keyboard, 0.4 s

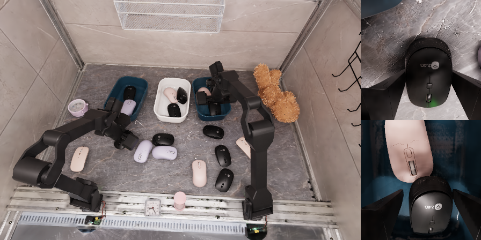R 178 782 582, -2 97 25, 99 0 11, 67. L -244 802 391, 10 98 17, 86 0 -51, 56. Camera 821, 1 85 52, 100 -2 0

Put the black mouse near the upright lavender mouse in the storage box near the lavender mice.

R> r22 L> r24 x17
